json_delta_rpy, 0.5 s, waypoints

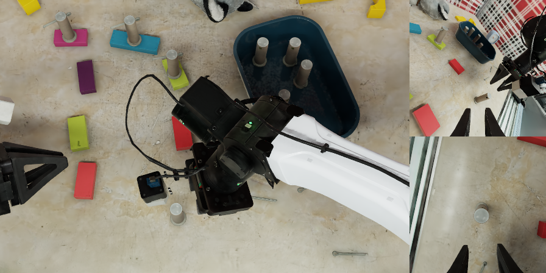R 194 8 90, -13 34 -93, 97 26 -4, 31. L 225 208 168, 37 -87 -32, -59 -49 64, 15. Camera -2 0 853, 36 0 -93, 0 -100 0

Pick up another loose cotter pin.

{"right": {"position": {"x": 19.9, "y": -90.1, "z": -45.1}, "rotation": {"roll": -15.2, "pitch": -6.0, "yaw": -21.0}}, "left": {"position": {"x": -0.1, "y": 0.0, "z": 0.0}, "grip": 0.16}}
